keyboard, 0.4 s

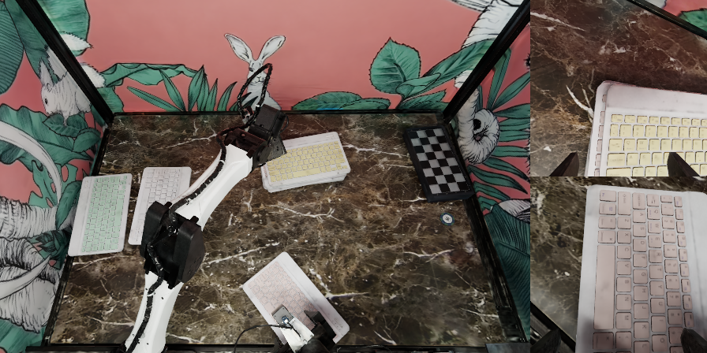R 51 816 39, -33 79 51, 77 -8 63, 87. L -14 750 492, 8 83 55, 93 -26 27, 66. Camera 865, -1 88 48, 100 2 0

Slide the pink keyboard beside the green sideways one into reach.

R> a4 f4 s10 q1
